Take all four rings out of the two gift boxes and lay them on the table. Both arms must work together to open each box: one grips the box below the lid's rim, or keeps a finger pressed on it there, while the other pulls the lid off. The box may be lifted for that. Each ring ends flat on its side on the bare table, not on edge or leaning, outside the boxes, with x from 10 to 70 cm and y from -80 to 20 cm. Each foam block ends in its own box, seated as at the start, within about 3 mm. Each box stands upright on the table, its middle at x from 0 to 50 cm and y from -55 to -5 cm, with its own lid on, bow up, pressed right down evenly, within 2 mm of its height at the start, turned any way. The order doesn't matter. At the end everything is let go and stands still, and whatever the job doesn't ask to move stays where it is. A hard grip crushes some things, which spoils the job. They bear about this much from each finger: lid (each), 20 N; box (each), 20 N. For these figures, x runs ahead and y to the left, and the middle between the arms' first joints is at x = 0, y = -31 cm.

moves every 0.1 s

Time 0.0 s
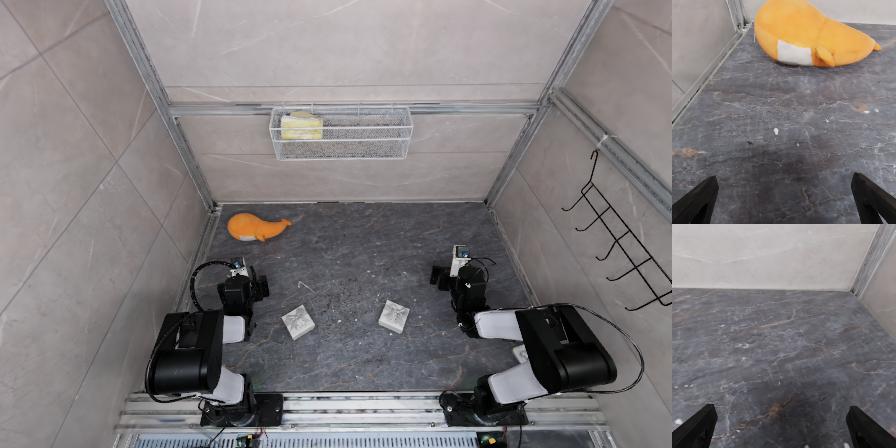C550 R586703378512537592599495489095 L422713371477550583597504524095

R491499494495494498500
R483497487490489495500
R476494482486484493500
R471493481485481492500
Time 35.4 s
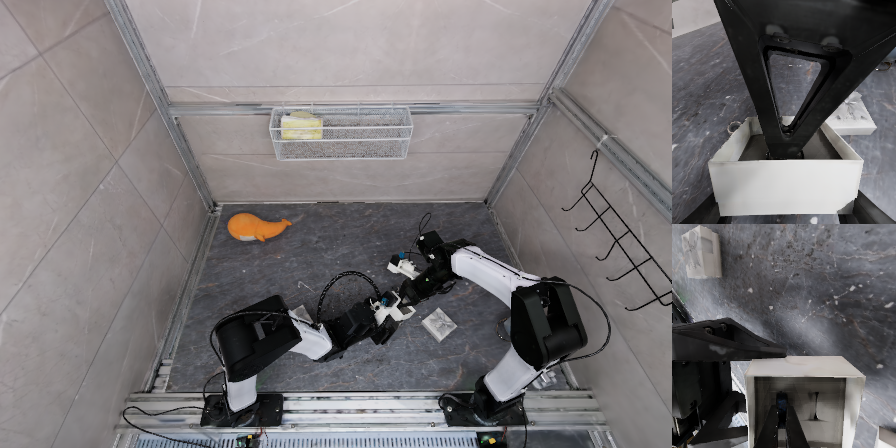C550 R539703342443580482567558546008 L537708339576542550555498417069

R525469523
R528487522497498501500
R529506519494497501500
R530518520492497501500
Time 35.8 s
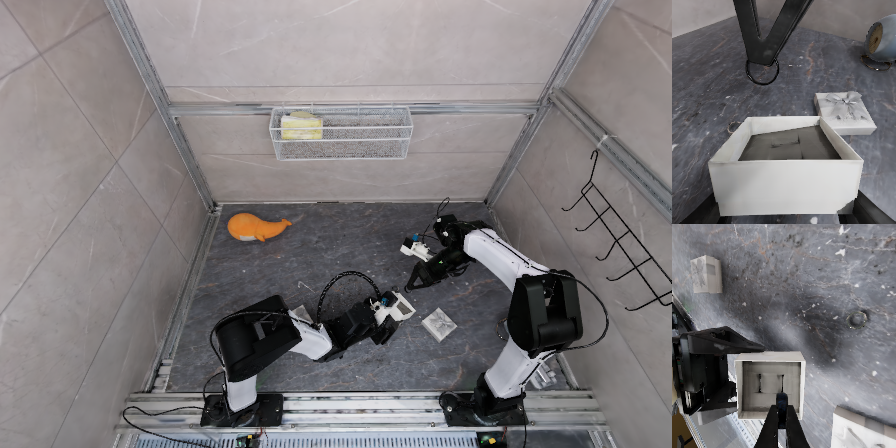C550 R549697353442580485568558545008 L537708339576542550555498417069

R520513513494497502500
R513517513496496505500
R510523513495496507500
R510531517494497509500
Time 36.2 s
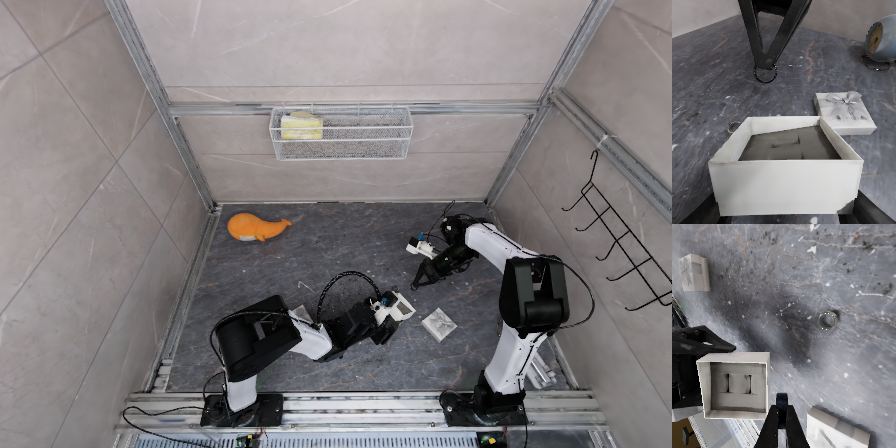C550 R555704358440577481565562544008 L537708339576542550555498417069

R503538512492499511500
R494539506493499512500
R486539502494499513500
R487530500496499511500
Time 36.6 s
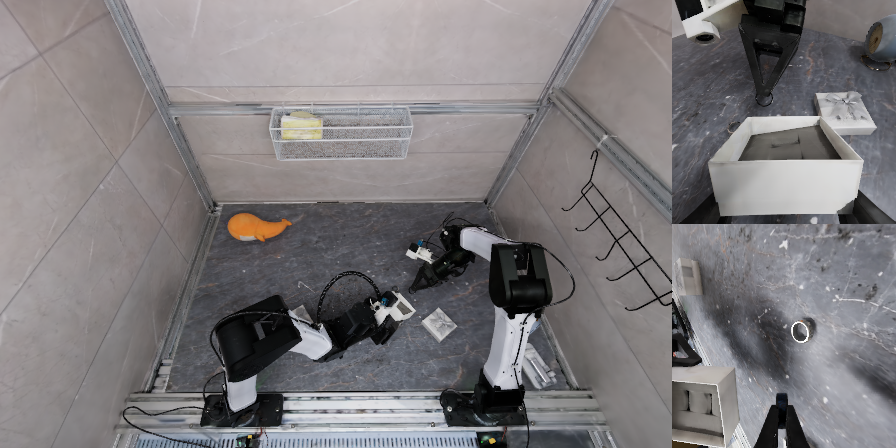C550 R556716360433570476560570538008 L537708339576542550555498417069

R488524497497499508500
R488519496499499505500
R490516496499499504500
R492515496498499503500
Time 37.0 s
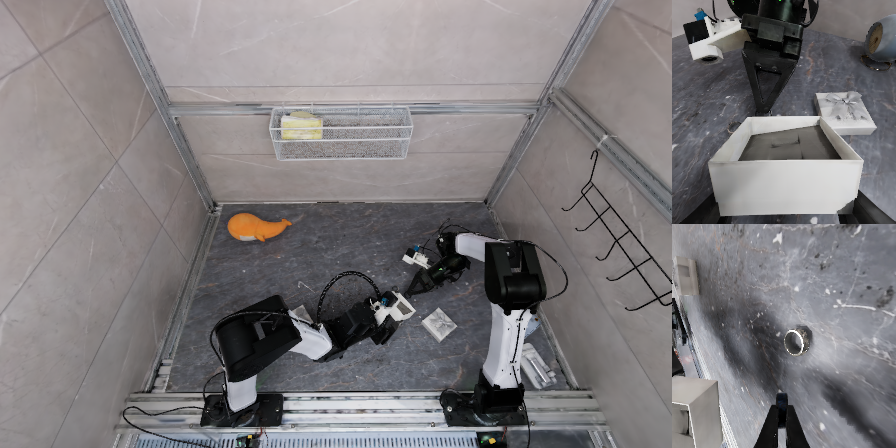C550 R553721360430568476557572539008 L537708339576542550555498417069

R495512498497500502500
R496510497496500502500
R496508496496500502514
R497507495495500502512
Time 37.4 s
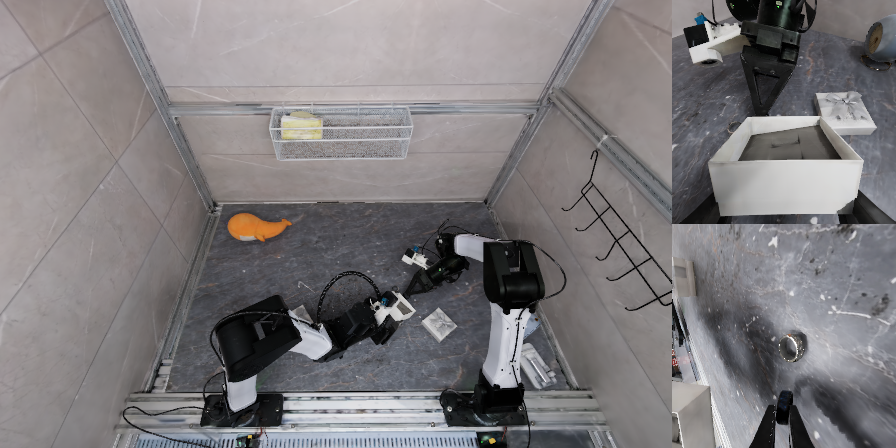C550 R553722361430568477557572540016 L537708339576542550555498417069

R497506494495500502508
R497506494495500502500
R497505495496500501500
R498502496497500501500
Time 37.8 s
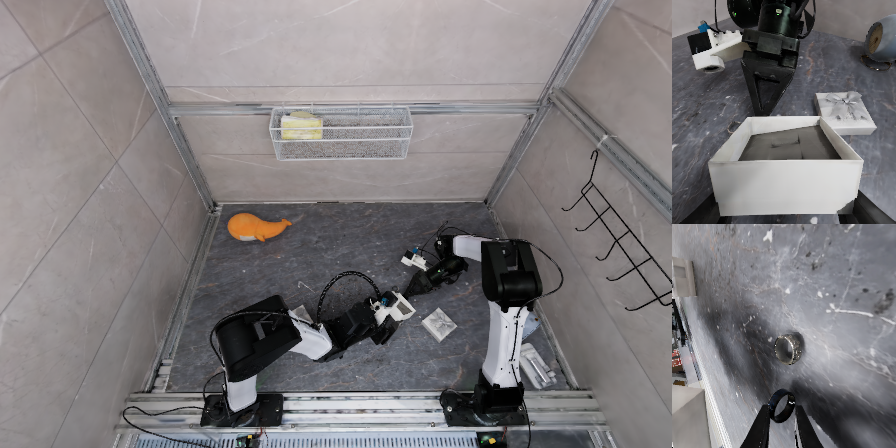C550 R552724360429566476556574538020 L537708339576542550555498417069

R507497502
R516494509
R524482510504500493507
R530470510510499486507
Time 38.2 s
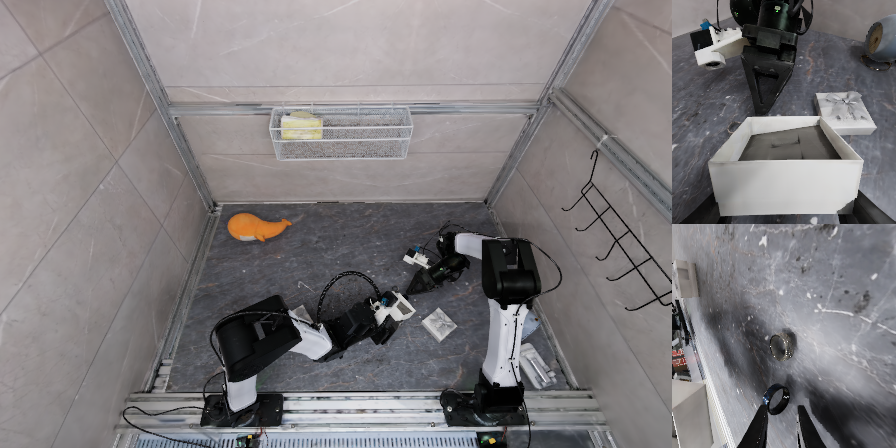C550 R555723362429566475556574537024 L537708339576542550555498417069

R529467495514499479522
R528465485518498475519
R528472476519500473527 L500512500501499500500
R528481476519500472518 L500524500
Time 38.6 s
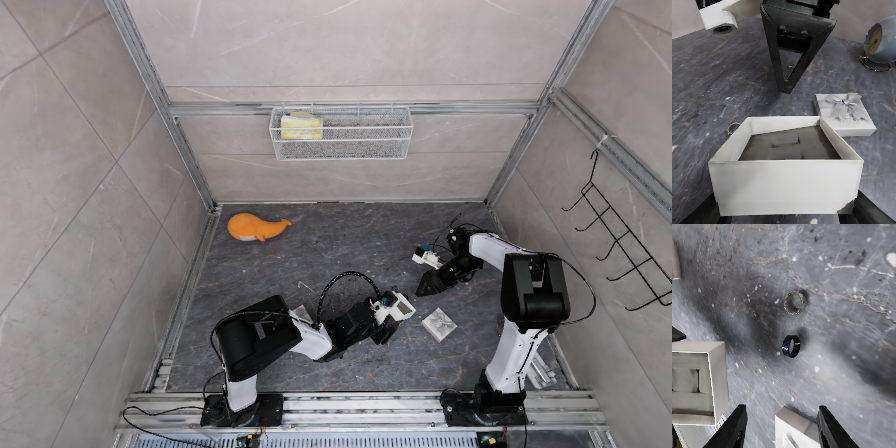C550 R562713354444581484568556547056 L537709339576541550555498417069

R529490477519501472519 L499536500501497501500
R530494478520502471510 L497541500500497502500
R530498478521502472519 L497528499
R528500481520502475515 L498513499502498498500
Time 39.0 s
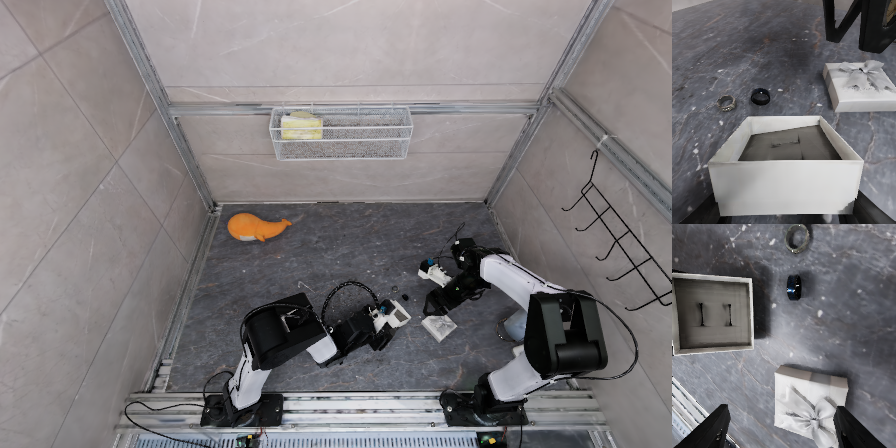C550 R567711341464593496577532556080 L536721339574544551557500418069

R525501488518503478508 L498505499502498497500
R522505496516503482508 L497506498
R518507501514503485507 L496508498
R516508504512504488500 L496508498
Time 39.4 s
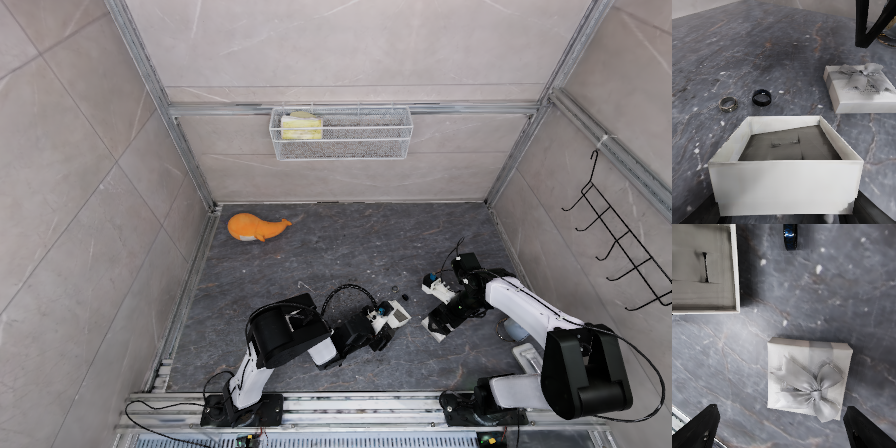C550 R571714334478597503579517558091 L536721339575542552557500418069

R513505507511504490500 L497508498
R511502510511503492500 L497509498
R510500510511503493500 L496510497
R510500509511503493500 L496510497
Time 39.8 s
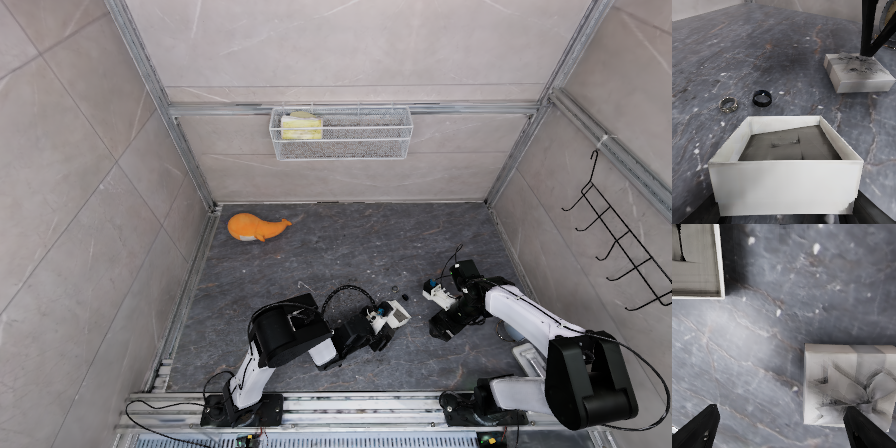C550 R573717332483598506580511558091 L536722339575540552557499418069

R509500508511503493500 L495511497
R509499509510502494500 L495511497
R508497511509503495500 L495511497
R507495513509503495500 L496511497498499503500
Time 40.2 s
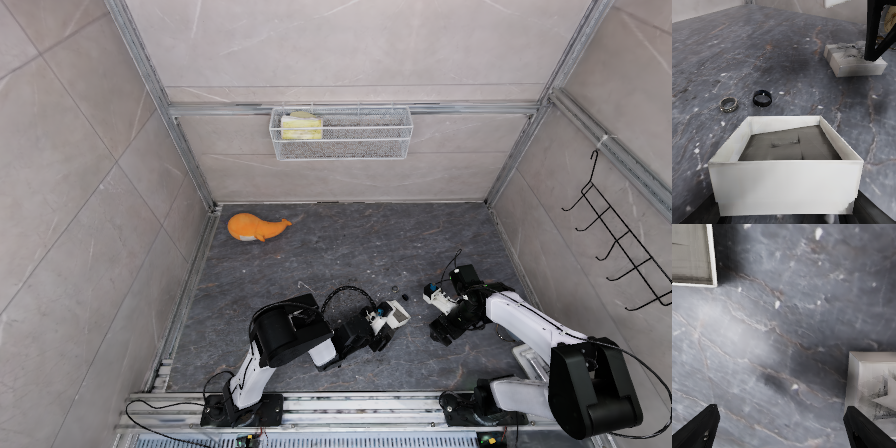C550 R574719331485599508581508559091 L536722339575540552557499418069

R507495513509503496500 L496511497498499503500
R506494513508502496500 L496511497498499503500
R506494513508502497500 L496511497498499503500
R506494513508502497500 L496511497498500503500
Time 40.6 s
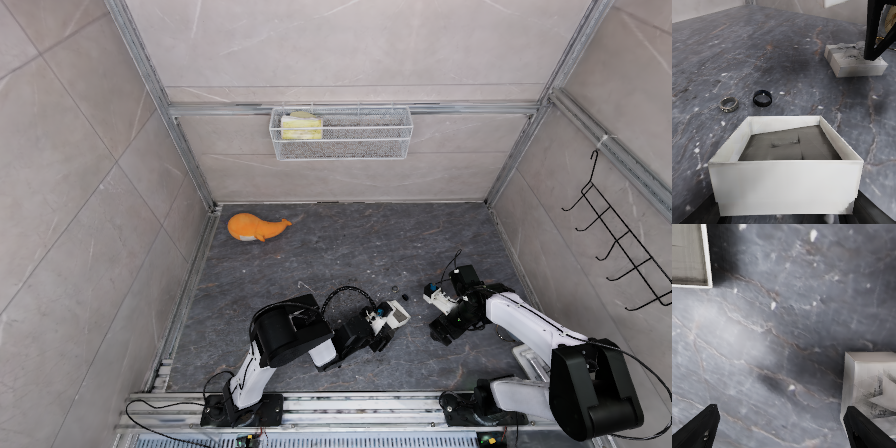C550 R574719331486599510581505559091 L536722339575539553558499418069

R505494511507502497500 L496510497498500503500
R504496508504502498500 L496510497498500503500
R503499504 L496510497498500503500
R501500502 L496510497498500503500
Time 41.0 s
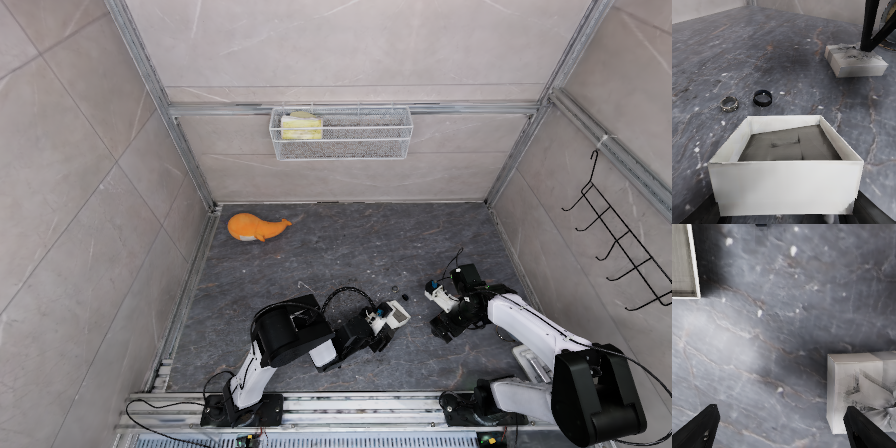C550 R575718334489598515582500558091 L536722339575539553558499419069

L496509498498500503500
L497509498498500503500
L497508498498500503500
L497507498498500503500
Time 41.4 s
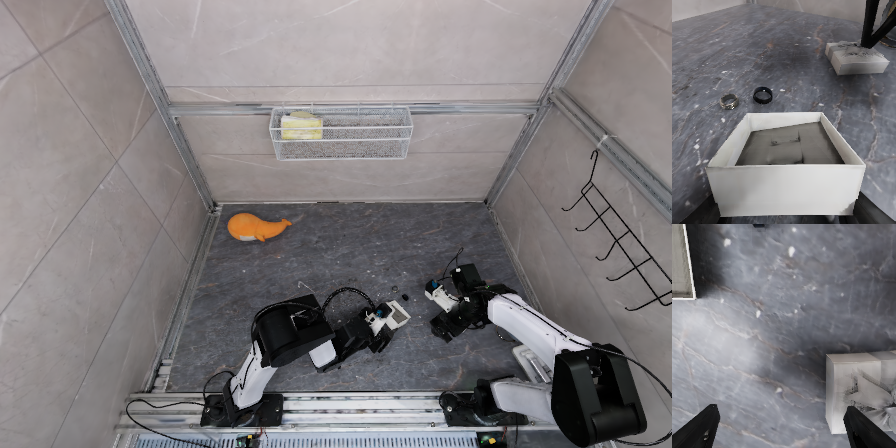C550 R575718334489598515582500557091 L536723338575540553558499419069

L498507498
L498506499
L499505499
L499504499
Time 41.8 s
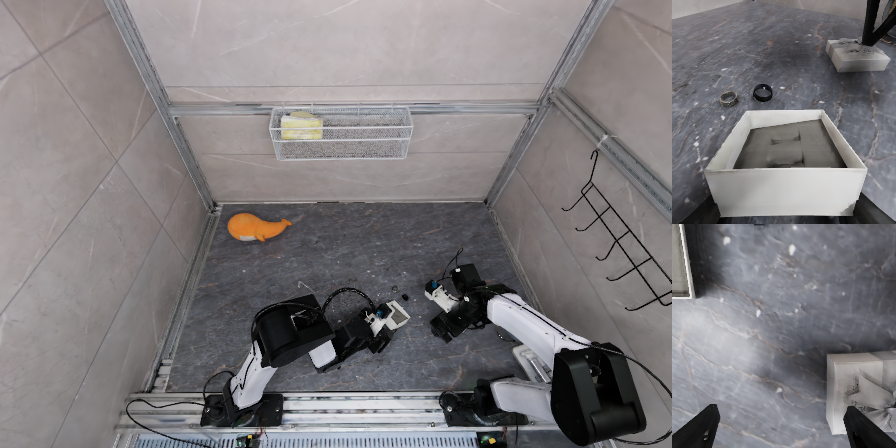C550 R575718334489598515582500557091 L535723338574540553558500419069

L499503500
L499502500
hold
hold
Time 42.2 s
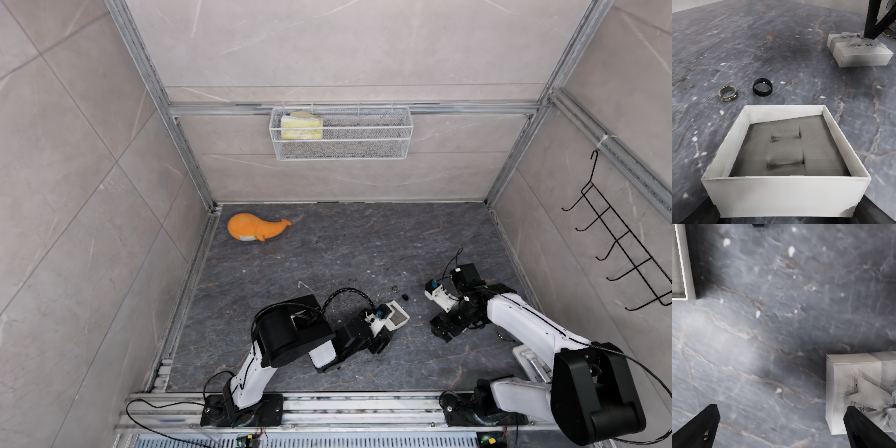C550 R575718334489598515582500557091 L535724338574542553558499419069

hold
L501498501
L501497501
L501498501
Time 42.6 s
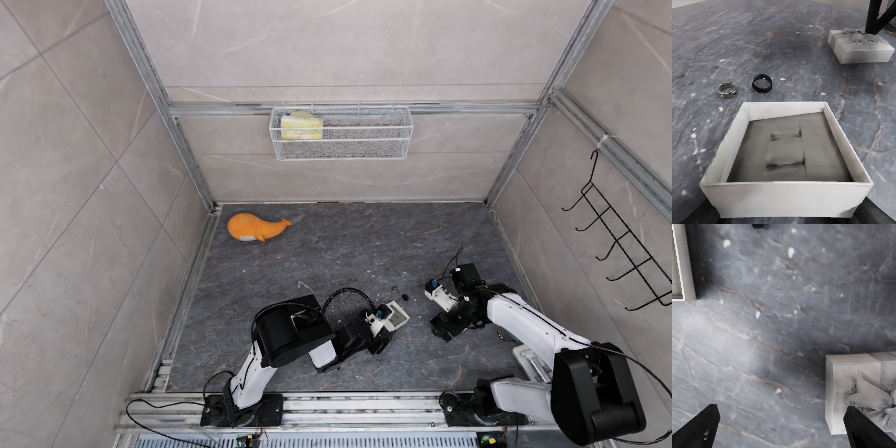C550 R575718334489598515582500557091 L535725338573543552558499419069

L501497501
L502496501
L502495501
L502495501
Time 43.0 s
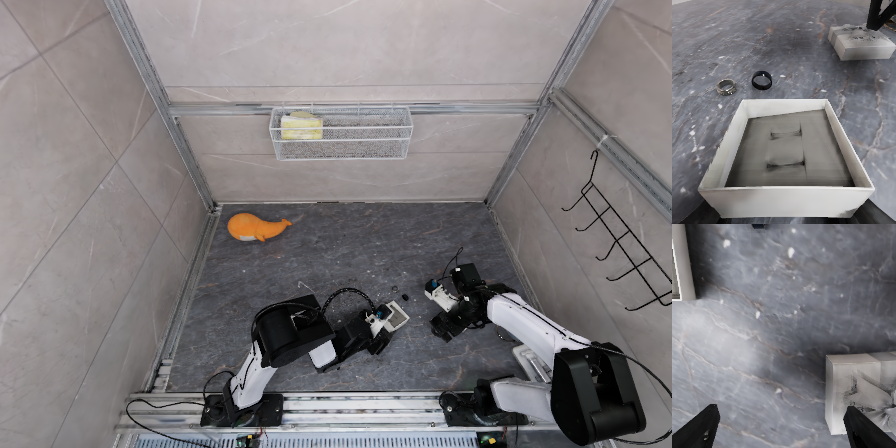C550 R575718334489598515582500557091 L534726338573544552558499419069

L502495502
L502494502502501498500
R492499512 L503495501
R485499525 L503494501
R482498533 L503495500
R480498537 L502495501
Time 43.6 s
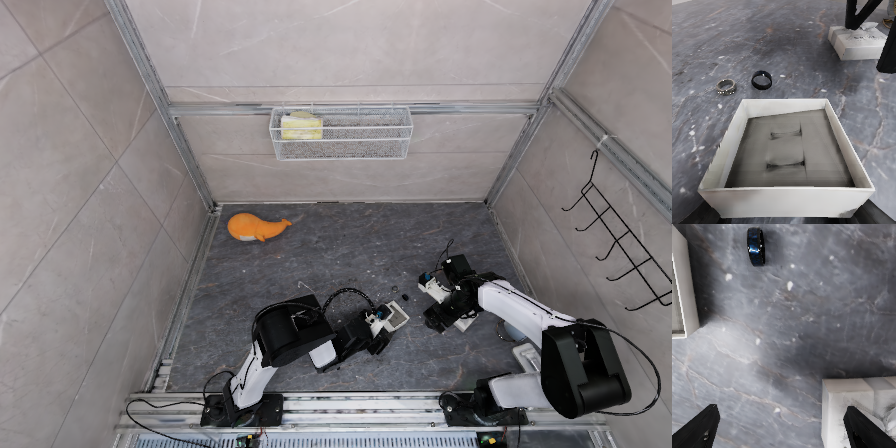C550 R571717341489599513581502558091 L534726338573544552558500419069

R480497539503501500500 L502494501
R480498537503501500500 L502495501
R480499538 L502495500
R480499538 L502495500
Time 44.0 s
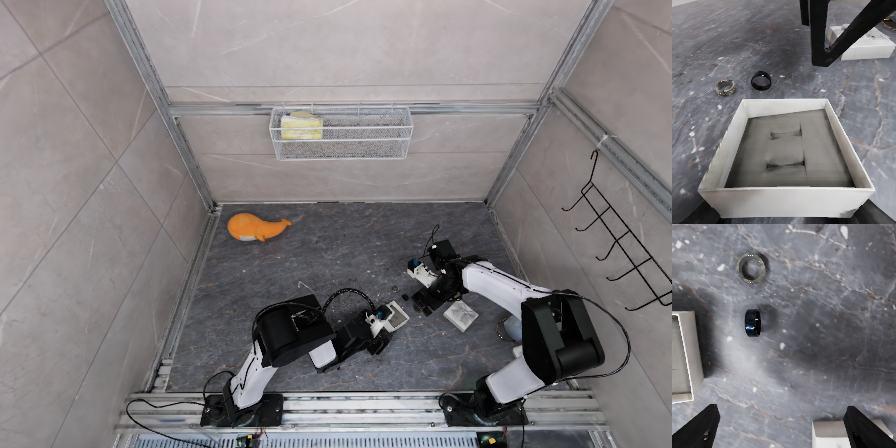C550 R564717353488598514581502558091 L535726338573544552558500418069

R482499536 L502495501
R485508530 L502495501
R490516522 L502495501
R493519515 L502495501
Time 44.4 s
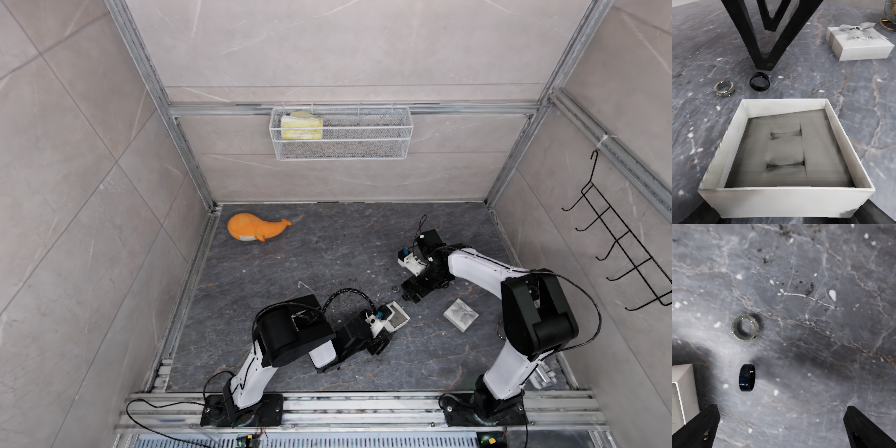C550 R559719362487598513582503558091 L535725337574544552557500418069

R496517510 L501496501
R498513508503501498500 L501497501
R500509507503501498500 L501497501
R501508505502501498500
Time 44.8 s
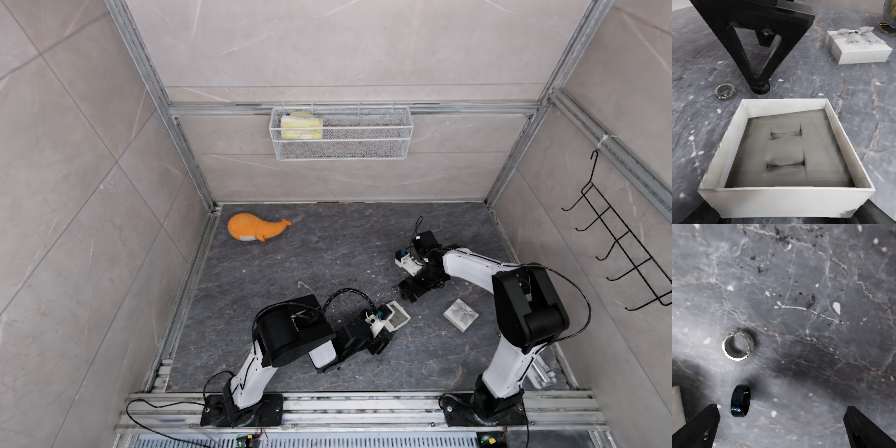C550 R558722364487598514582503557091 L535725338574543552557500418069

R505507504
R508506505
R508505505
R509504506
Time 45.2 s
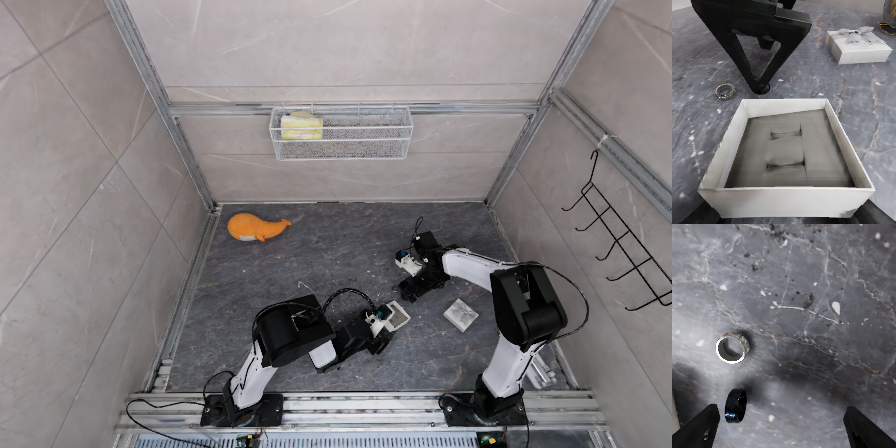C550 R559724364487598513582503557091 L535725338574543552557500418069

R510503508
R509502508502499498500
R509502508502499498500
R509502507502498498500
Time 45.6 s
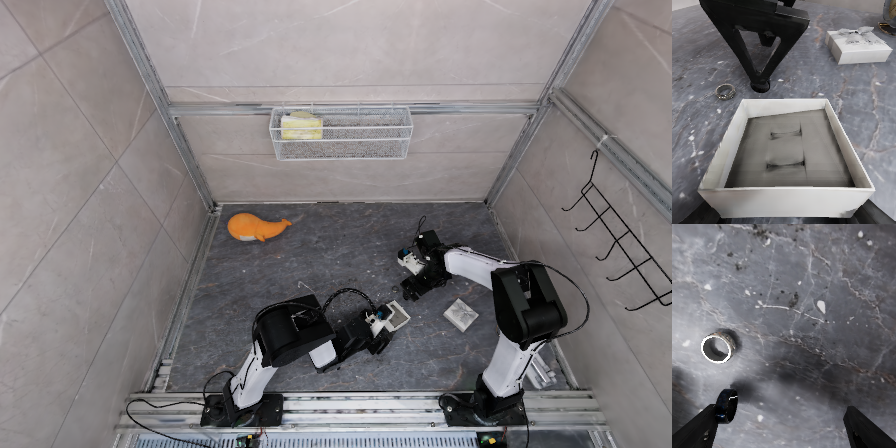C550 R561724366488598514583502556091 L535725338574543552557500418069

R507502506
R505502505
R503502504
R503502504
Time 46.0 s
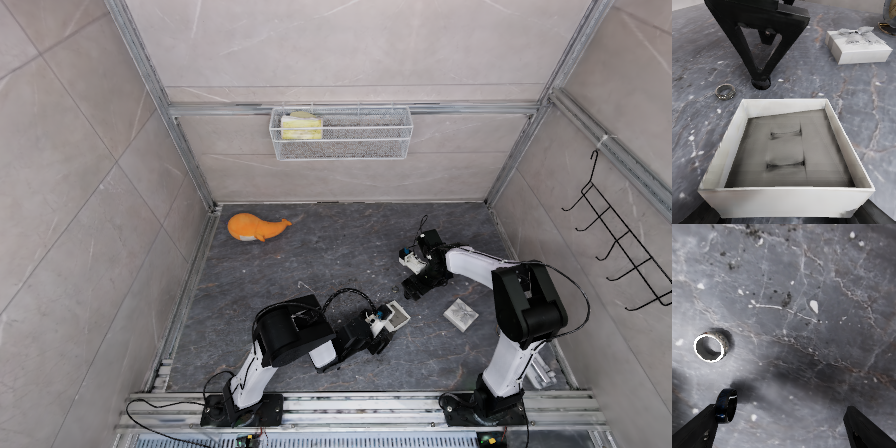C550 R562724366488598514582502557091 L535725338574543552557500418069

R503502504
R503502504
R503502503
R503501502
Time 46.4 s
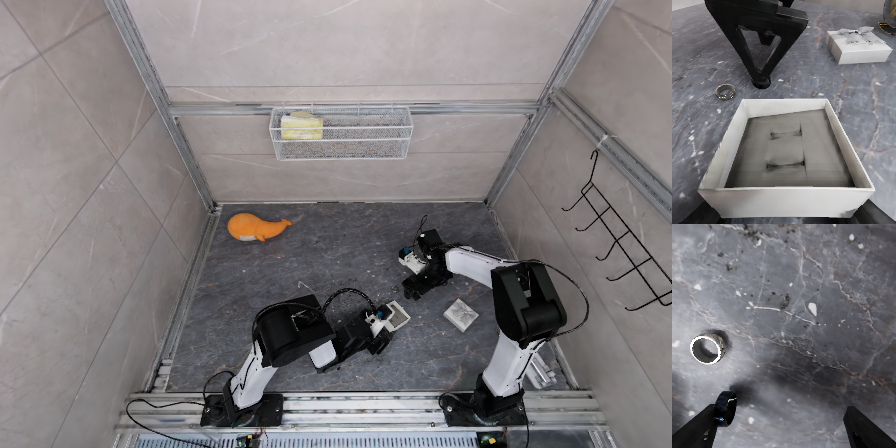C550 R562724367488598515582501558091 L535725338574543552557500418069

R502501501
hold
hold
hold
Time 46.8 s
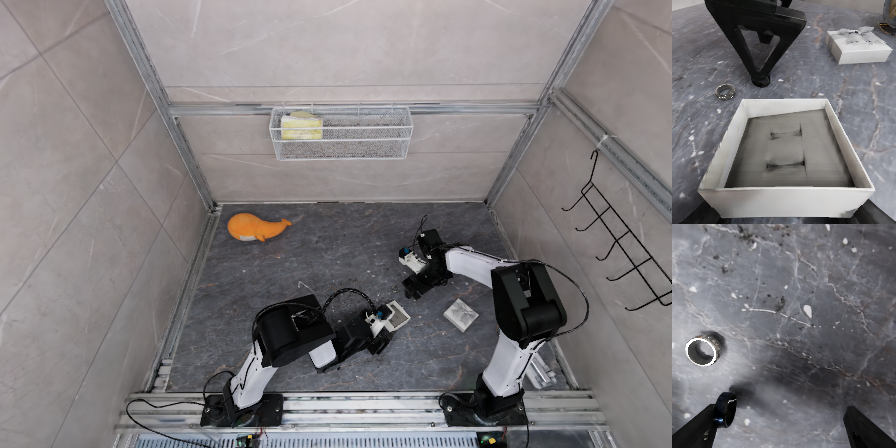C550 R562724367489598516582500558091 L535725338574543552557500418069

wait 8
R495501495
R490502491499501500500
R486502487499501500495
R481500486499501500495
R481498487500501501494
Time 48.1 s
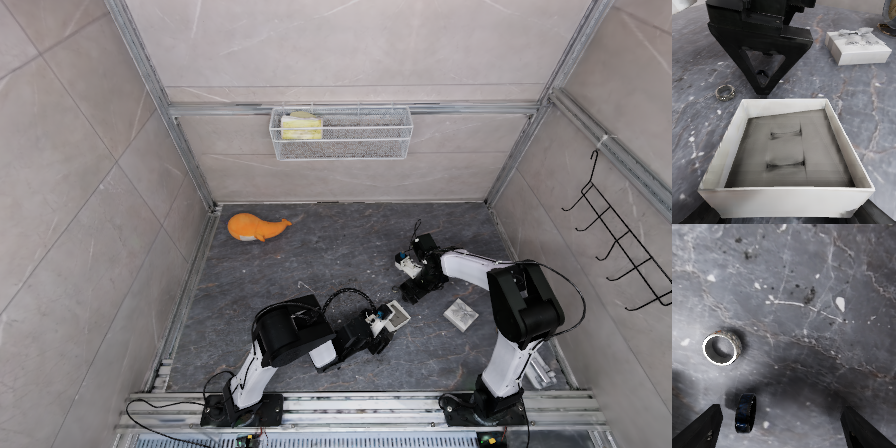C550 R559726363490599513581501558086 L535725338574543552557500418069

R482496489502502501494
R488495492502502501494
R491492497503502501494
R494490501503502502494
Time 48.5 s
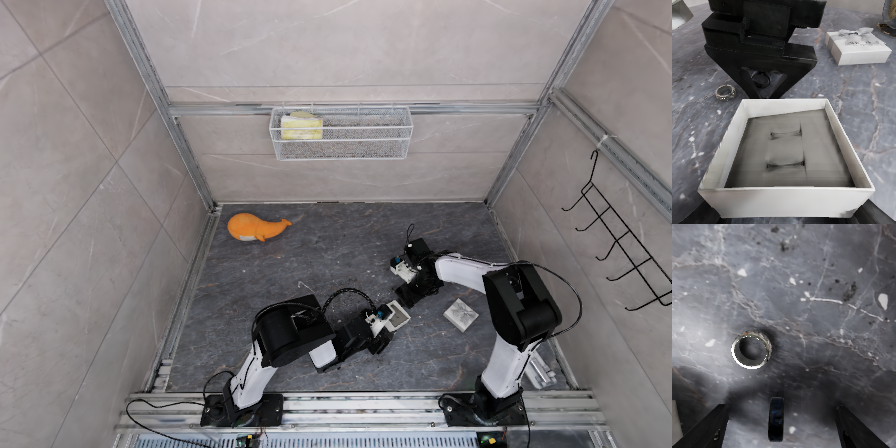C550 R556727360490599512581501558079 L535725338574543552557500418069

R496490501503502501494
R496490501503501501494
R497490501503501501494
R497490501503500501494
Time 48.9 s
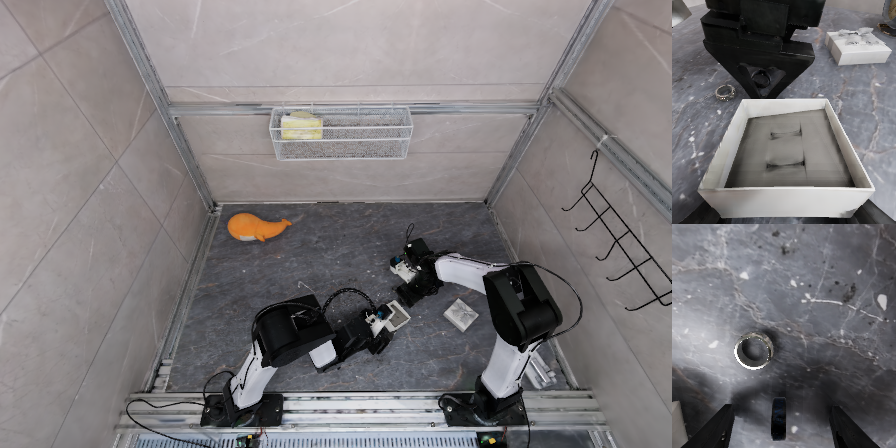C550 R555727361490599513582501557069 L535725338574543552557500418069

R497491501503500501494
R498495500501500501494
R499499500500500500494
R500501500500500500494
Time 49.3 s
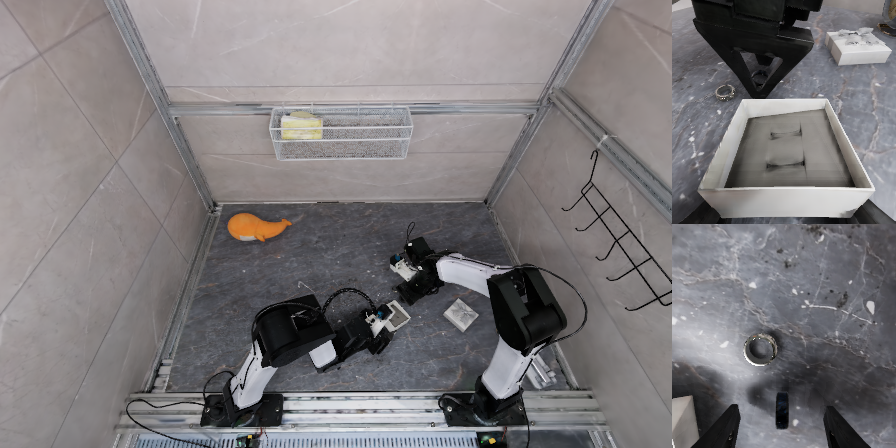C550 R555725361489598515582501557061 L535725338574543552557500418069

R501501500500500500494
R500501500500500500494
R500501500500500500494
R500500500500500500494
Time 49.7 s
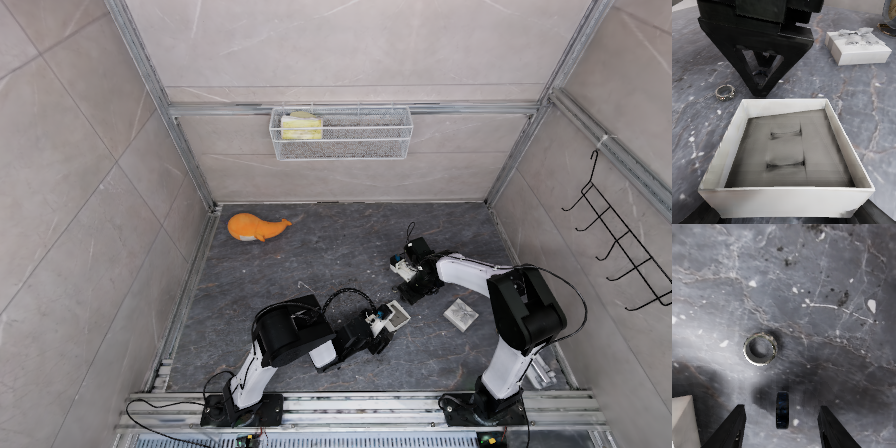C550 R555725361489598515582501557053 L535725338574543552557500418069

R500500500500500500494
R500500500500500500494
R500500500500500500494
R500500500500500500494
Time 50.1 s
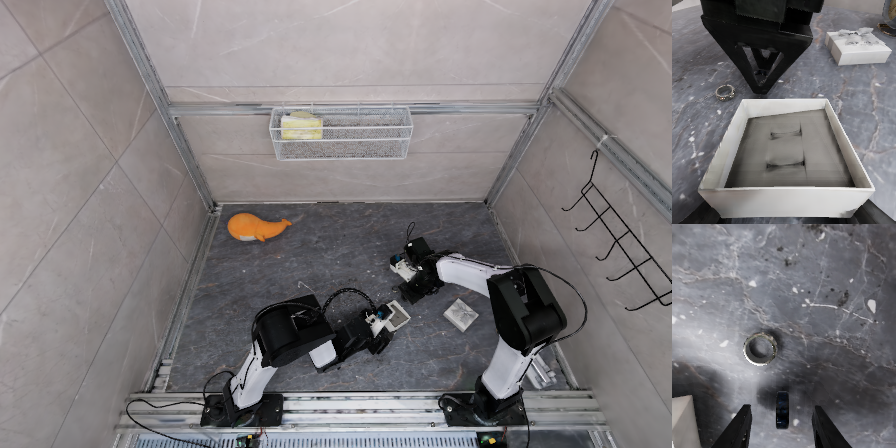C550 R555725361489598515582501557044 L535725338574543552557500418069

R500500500500500500494
R500500500500500500494
R500500500500500500494
R500500500500500500494
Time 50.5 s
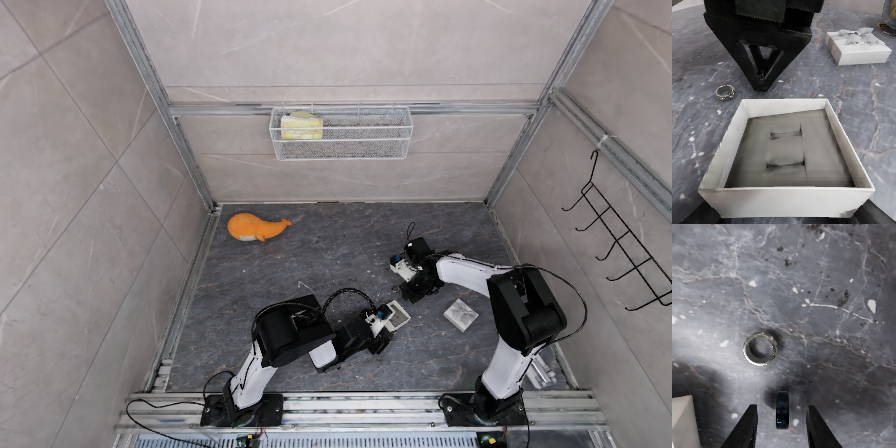C550 R555725361489598515582501557036 L535725338574543552557500418069

R500500500500500500494
R500500500500500500494
R500500500500500500494
R500500500500500500494
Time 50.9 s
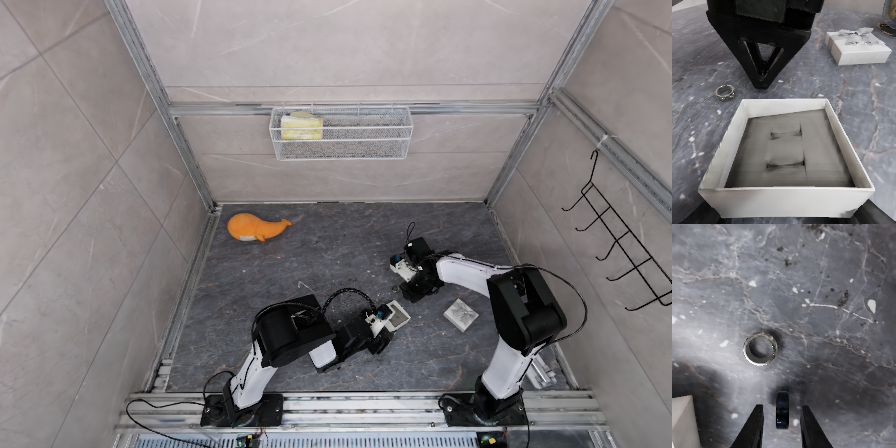C550 R555725361489598515582501557027 L535725338574543552557500418069

R500500500500500500494
R500500500500500500494
R500500500500500500494
R500501500500500500494
